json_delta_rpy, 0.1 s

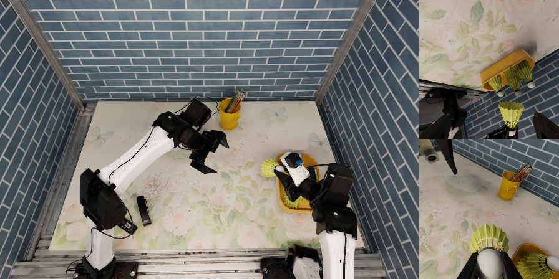R 248 -258 238, 77 48 -43, 59 -79 17, 24. L 310 -70 218, -3 -63 -78, 80 -48 36, 88. Camera -107 -22 926, 57 -2 -82, -2 -100 1

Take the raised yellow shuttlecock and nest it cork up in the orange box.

{"right": {"position": {"x": -1.9, "y": -8.4, "z": 1.7}, "rotation": {"roll": -0.5, "pitch": 2.3, "yaw": -3.1}, "grip": 0.19}}
